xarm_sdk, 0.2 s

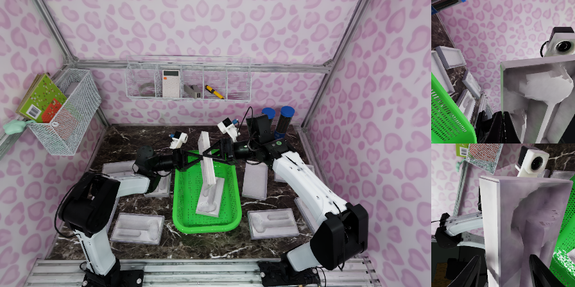R 301 -38 324, 9 94 -34, 35 -35 -87, 53. L 347 -3 251, 5 -99 11, -34 9 94, 1. Camera -109 -32 876, 64 -4 -77, -5 -100 1
right.set_servo_cartesian([301.4, -37.9, 323.6, -111.4, -21.1, 2.6])
right.set_gripper_position(493)
left.set_servo_cartesian([347.4, -2.5, 251.1, 83.2, -19.5, 5.3])
left.set_gripper_position(13)

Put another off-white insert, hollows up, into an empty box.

right.set_servo_cartesian([306.3, -39.0, 323.6, -111.8, -21.1, 1.2])
right.set_gripper_position(504)
left.set_servo_cartesian([347.3, -2.5, 251.2, 83.2, -19.5, 5.3])
left.set_gripper_position(0)
